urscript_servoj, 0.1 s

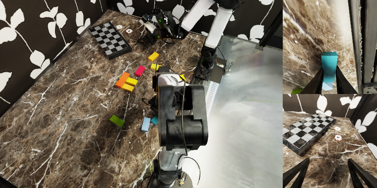R joints 2 89 22 38 7 -3, 377 -322 61, 87 -12 -48, -8 -99 11, 93. L joints -64 92 50 -49 -1 47, 109 82 18, 0 1 -100, -93 36 1, 28. Camera 27 455 740, 24 -51 -83, -91 -42 0
servoj([0.0272, 1.5490, 0.3840, 0.6657, 0.1225, -0.0610]) # right
rq_move(0) # right
servoj([-1.1198, 1.5984, 0.8682, -0.8541, -0.0223, 0.8131]) # left
rq_move(179) # left

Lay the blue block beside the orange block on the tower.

servoj([-1.1165, 1.5503, 0.9681, -0.9944, -0.0239, 0.8178]) # left
rq_move(212) # left
